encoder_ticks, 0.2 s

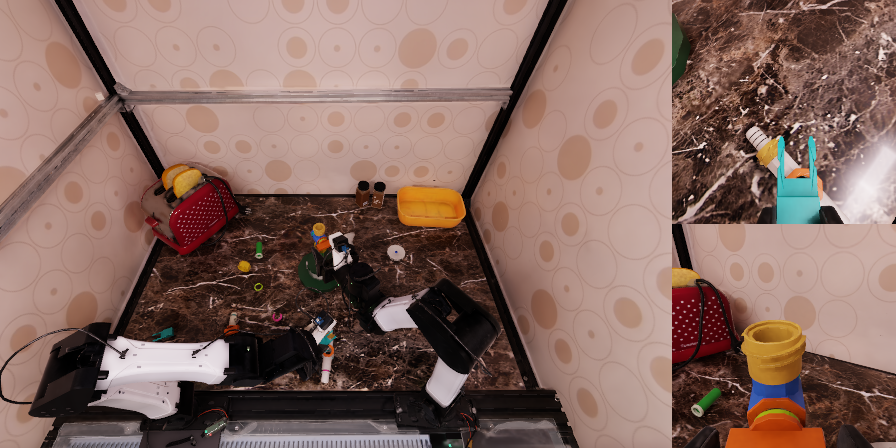R joints 45 98 34 63 11 1, 370 -33 185, 87 49 0, 49 -87 -3, 61. L joints -79 77 41 -14 -20 -21, 129 -21 106, 46 -53 -71, -76 -66 0, 20. Camera -131 -52 878, 64 -1 -77, -1 -100 1
2565,3159,2437,2770,2169,2064,61,1154,2921,2516,1893,1818,1809,20

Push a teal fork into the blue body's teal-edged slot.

2564,3159,2437,2770,2168,2064,60,1154,2921,2516,1893,1818,1809,7
